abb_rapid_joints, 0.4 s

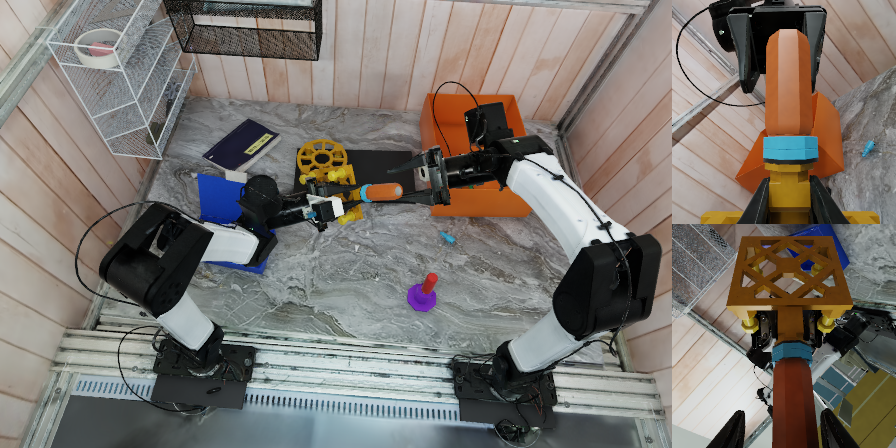R joints 18 92 79 -48 -67 76, 288 -54 273, -9 94 -32, -68 -29 -67, 49. L joints -26 90 30 67 45 37, 291 22 225, 31 -95 8, -68 -28 -67, 22. Camera -186 33 894, 52 3 -85, 7 -100 1
T_ROB_R: MoveAbsJ [18.0,91.8,79.4,-48.3,-67.3,76.0], vmax, fine, tool0;
T_ROB_R: g_MoveTo 48.5;
T_ROB_L: MoveAbsJ [-26.2,90.4,30.2,66.9,44.6,37.4], vmax, fine, tool0;
T_ROB_L: g_MoveTo 22.0;

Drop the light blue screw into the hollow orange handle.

T_ROB_R: MoveAbsJ [7.7,91.0,80.2,-65.8,-68.5,43.3], vmax, fine, tool0;
T_ROB_R: g_MoveTo 43.0;
T_ROB_L: MoveAbsJ [-26.4,90.1,29.9,66.7,42.6,37.4], vmax, fine, tool0;
T_ROB_L: g_MoveTo 0.0;
